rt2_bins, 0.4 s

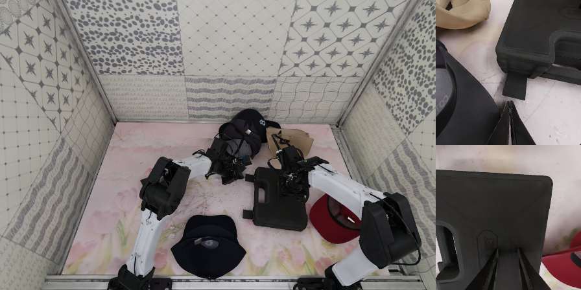R 310 -214 81, 22 -10 -97, -11 -99 7, 32. L 413 -42 19, 8 -73 -68, -100 -9 -2, 3. Camera -109 69 884, 63 -1 -78, 0 -100 1

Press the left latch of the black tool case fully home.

0 128 128 128 128 128 128 166 128 128 128 127 128 128 250
